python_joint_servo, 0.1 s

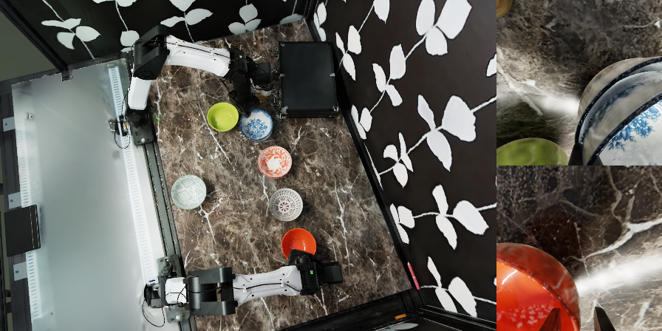R joints -8 117 87 -56 -12 20, 396 -334 55, 9 18 -98, -49 -85 -21, 24. L joints -10 114 85 -56 15 -31, 382 194 71, 5 -29 -96, 35 -89 28, 5. Camera 251 -294 1132, 8 27 -96, 96 -27 0
right.servo_j([-0.143, 2.034, 1.513, -0.981, -0.204, 0.353])
right.gripper.move(0.024)
left.servo_j([-0.168, 1.986, 1.491, -0.973, 0.268, -0.540])
left.gripper.move(0.005)

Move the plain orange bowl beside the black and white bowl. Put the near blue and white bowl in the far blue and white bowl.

right.servo_j([-0.157, 1.971, 1.587, -1.130, -0.214, 0.313])
right.gripper.move(0.025)
left.servo_j([-0.169, 1.992, 1.473, -0.926, 0.270, -0.541])
left.gripper.move(0.000)
